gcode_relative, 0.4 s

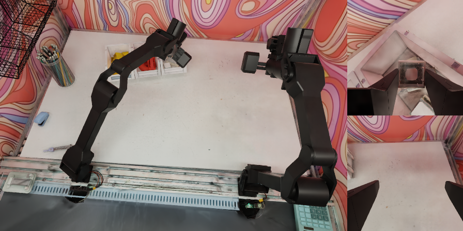R 356 -309 275, 76 -1 -65, -3 -100 -2, 86. L 561 12 98, 68 -10 -72, -48 -81 -34, 27. Camera -159 -29 811, 47 2 -88, 8 -100 2

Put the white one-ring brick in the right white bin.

T1 G91 G1 X0.0 Y0.0 Z0.0 A0.0 B0.0 C0.0 S85.7
T2 G91 G1 X0.5 Y0.3 Z-39.0 A2.2 B4.0 C0.0 S0.0
